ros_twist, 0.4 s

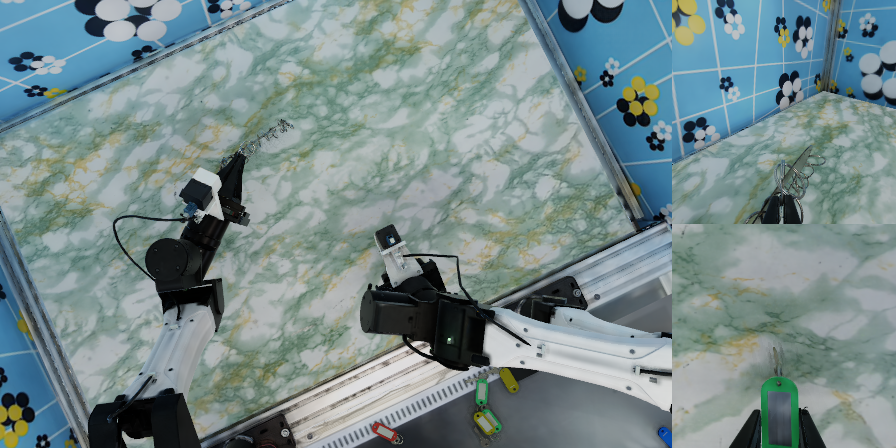R 192 -98 68, 38 2 -93, 2 -100 -1, 20. L 462 63 155, 64 -77 -3, -77 -64 1, 2. Camera 281 -23 815, 4 -2 -100, -42 -91 0

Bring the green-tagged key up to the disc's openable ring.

right_twist: {linear: {x: 0.136, y: -0.016, z: 0.053}, angular: {x: -0.04, y: 0.23, z: 0.18}}
right_gripper: {position: 0.014}
left_twist: {linear: {x: 0.000, y: 0.000, z: 0.000}, angular: {x: 0.00, y: 0.00, z: 0.00}}
left_gripper: {position: 0.000}
